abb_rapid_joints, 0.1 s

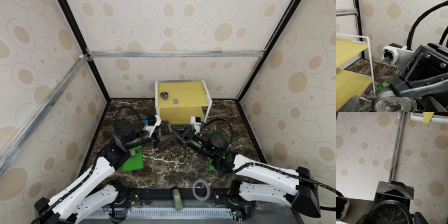R joints 60 63 42 30 -1 82, 205 29 364, 50 85 13, 18 5 -98, 47. L joints -36 50 45 4 33 1, 205 44 367, 36 -93 -2, -93 -36 1, 71. Camera -119 53 876, 64 0 -77, 0 -100 1
T_ROB_R: MoveAbsJ [59.7,62.7,41.6,29.5,-0.6,81.6], vmax, fine, tool0;
T_ROB_R: g_MoveTo 47.0;
T_ROB_L: MoveAbsJ [-36.2,49.8,44.9,3.9,33.2,0.7], vmax, fine, tool0;
T_ROB_L: g_MoveTo 71.1;

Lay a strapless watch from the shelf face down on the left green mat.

T_ROB_R: g_MoveTo 41.4;
T_ROB_L: MoveAbsJ [-36.2,49.6,44.6,4.2,32.7,0.7], vmax, fine, tool0;
T_ROB_L: g_MoveTo 70.3;
